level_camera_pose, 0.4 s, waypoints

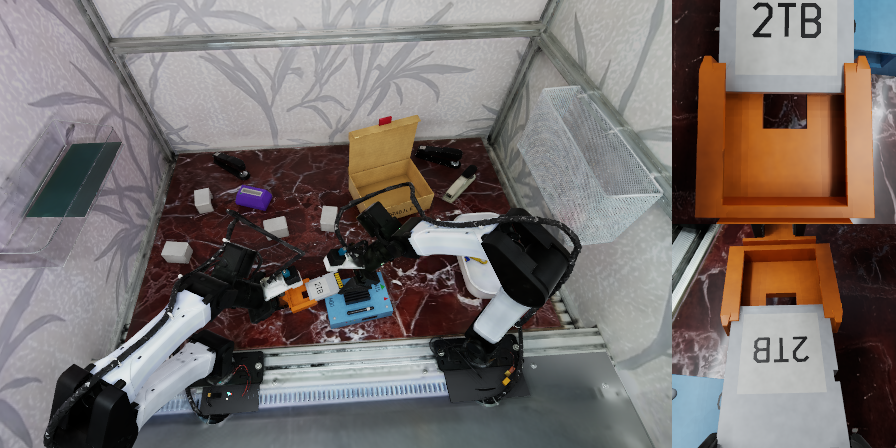R -4 792 376, -73 64 -24, -31 0 95, 56. L -144 806 328, 54 82 20, 34 1 -94, 22. Camera 872, -1 82 57, 100 2 0
R499698344427564476469500595056 L464701332554582520534501406022

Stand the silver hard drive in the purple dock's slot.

R507696346426564478469498595014 L465700333555581521533502406000
